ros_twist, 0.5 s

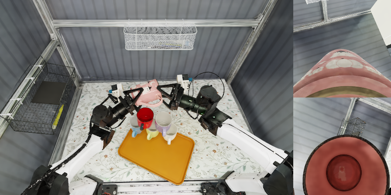R 309 -3 381, 42 91 4, 31 -10 -95, 97. L 313 76 368, 54 -80 26, -30 11 95, 87. Camera -118 60 882, 63 -1 -78, -2 -100 -1

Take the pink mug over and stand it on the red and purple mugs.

right_twist: {linear: {x: 0.016, y: 0.031, z: 0.001}, angular: {x: 0.00, y: 0.01, z: 0.01}}
right_gripper: {position: 0.097}
left_twist: {linear: {x: 0.000, y: -0.001, z: 0.001}, angular: {x: 0.00, y: 0.00, z: 0.00}}
left_gripper: {position: 0.046}
